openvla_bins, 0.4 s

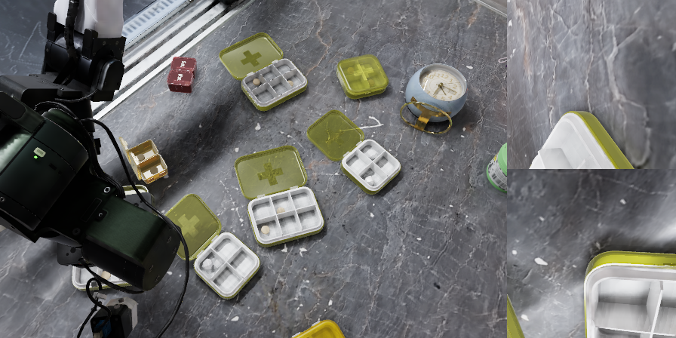R -149 90 533, 8 33 94, -99 15 4, 11. L -218 96 562, 9 99 15, -56 -7 83, 0. Camera 569, 0 -46 -89

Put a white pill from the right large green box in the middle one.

127 121 116 123 138 123 0 128 128 128 128 128 128 0
